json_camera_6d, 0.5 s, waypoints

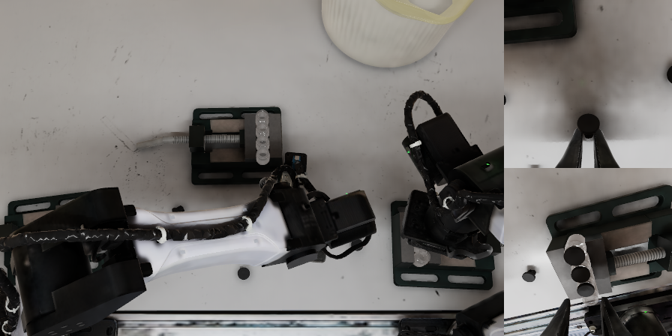R 248 101 806, 1 36 93, 96 26 -11, 28. L 53 101 868, 2 9 100, 100 8 -3, 10. Camera 878, -1 -33 -94
{"right": {"position": [0.248, 0.101, 0.806], "rotation": [0.285, -0.897, 0.339, 0.958, 0.262, -0.114], "gripper": 0.028}, "left": {"position": [0.053, 0.101, 0.868], "rotation": [0.085, -0.992, 0.091, 0.996, 0.083, -0.028], "gripper": 0.010}}

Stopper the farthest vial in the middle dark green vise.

{"right": {"position": [0.186, 0.056, 0.765], "rotation": [0.339, -0.824, 0.454, 0.929, 0.370, -0.024], "gripper": 0.033}, "left": {"position": [0.030, 0.070, 0.807], "rotation": [0.271, -0.946, -0.176, 0.959, 0.282, -0.038], "gripper": 0.000}}
